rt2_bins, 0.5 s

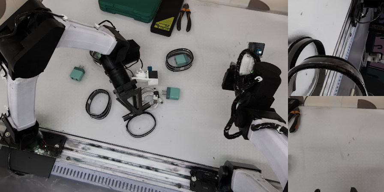R 340 -280 126, 91 6 -42, 7 -100 0, 28. L 154 0 62, -65 -61 -45, -31 -32 89, 72. Camera -85 -81 698, 42 10 -90, 22 -98 0

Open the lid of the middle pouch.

0 128 128 128 128 128 128 179 127 128 128 128 129 128 0
